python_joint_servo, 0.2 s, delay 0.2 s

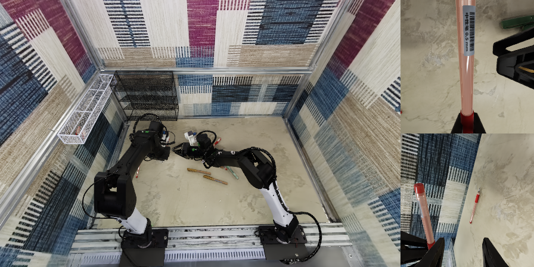R joints 43 133 87 30 -33 65, 393 184 115, 22 95 -24, 21 -28 -93, 40. L joints -9 93 77 -60 3 3, 339 241 137, 21 -9 -97, -22 -97 4, 9. Camera -119 58 888, 63 -1 -78, -3 -100 -1
right.servo_j([0.754, 2.318, 1.512, 0.527, -0.573, 1.127])
right.gripper.move(0.040)
left.servo_j([-0.151, 1.622, 1.338, -1.041, 0.060, 0.049])
left.gripper.move(0.009)

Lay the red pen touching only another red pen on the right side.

right.servo_j([0.645, 2.263, 1.721, -0.326, -0.344, 0.657])
right.gripper.move(0.042)
left.servo_j([-0.224, 1.820, 1.251, -0.926, -0.001, -0.230])
left.gripper.move(0.000)
